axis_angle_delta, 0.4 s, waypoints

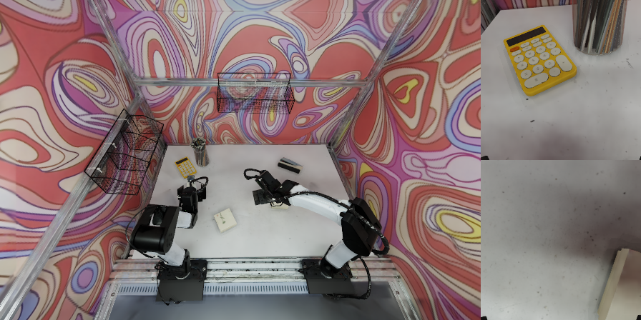R 301 -58 110, 44 14 -89, 24 -97 -3, 91. L 371 315 77, 89 20 -41, 15 -98 -15, 91. Camera -112 67 907, 63 -1 -78, -1 -100 0

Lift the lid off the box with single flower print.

right position: -7.7 15.2 -1.7; rotation: -0.03 0.90 0.44 28.6
